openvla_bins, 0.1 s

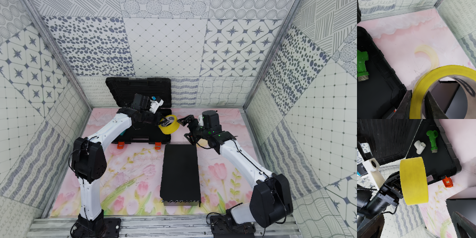R 21 47 803, -70 -10 71, 36 80 48, 87. L -81 6 903, 69 14 71, 70 13 -70, 16. Camera 894, 2 -63 -78

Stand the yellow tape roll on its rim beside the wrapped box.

128 128 128 128 128 128 255 128 128 128 128 128 128 2
